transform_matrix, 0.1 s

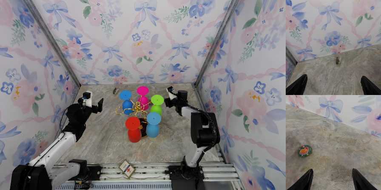R 487 -251 118, 79 33 -52, 43 -90 9, 67. L 379 254 262, 98 -17 -13, -19 -97 -15, 93. Camera -107 -59 879, 64 1 -77, -1 -100 -1
right matrix: 0.439 0.431 0.788 0.487 0.292 -0.898 0.329 -0.251 0.850 0.086 -0.520 0.118; gripper: 0.067
left matrix: 0.102 -0.187 0.977 0.379 -0.175 -0.970 -0.168 0.254 0.979 -0.154 -0.131 0.262; gripper: 0.093

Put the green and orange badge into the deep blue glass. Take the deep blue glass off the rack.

right matrix: 0.444 0.693 0.568 0.484 0.445 -0.721 0.532 -0.200 0.778 0.016 -0.628 0.100; gripper: 0.066
left matrix: 0.160 -0.529 0.834 0.368 -0.313 -0.828 -0.465 0.206 0.936 -0.186 -0.298 0.314
